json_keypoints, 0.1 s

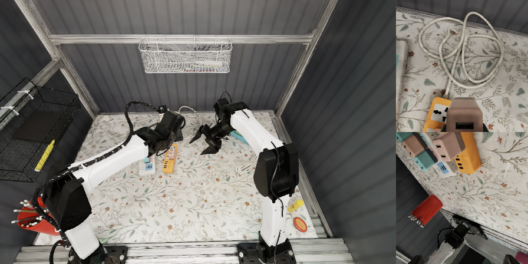R 358 -64 193, -15 73 -66, -43 -65 -62, 67. L 439 45 203, 77 -2 -64, 11 -98 15, 25. Camera -52 -61 793, 63 -1 -77, -2 -100 0
{"right": {"points": [376.4, -152.0, 272.2, 376.9, -35.5, 219.9, 339.2, -92.5, 165.4]}, "left": {"points": [347.0, 47.4, 280.2, 441.7, 23.1, 206.9, 436.9, 67.8, 200.0]}}

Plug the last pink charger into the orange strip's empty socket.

{"right": {"points": [366.5, -170.3, 272.1, 371.0, -61.3, 205.6, 339.6, -126.4, 155.2]}, "left": {"points": [390.8, 48.3, 254.1, 456.7, 25.8, 155.2, 459.2, 55.7, 154.6]}}
